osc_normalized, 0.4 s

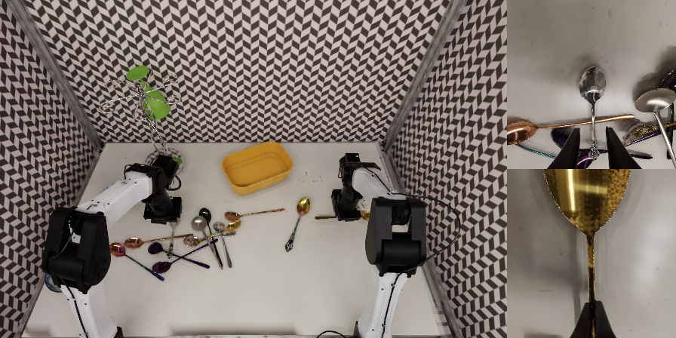R 396 -322 29, 3 0 -100, -100 -6 -3, 5. L 366 219 60, 4 0 -100, 5 -100 0, 26. Camera -88 -41 889, 62 0 -78, 0 -100 0

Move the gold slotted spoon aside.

[0.002, 0.000, -0.006, 0.004, -0.003, 0.001, 1.00, -0.009, -0.002, -0.030, -0.003, 0.011, 0.000, 0.45]
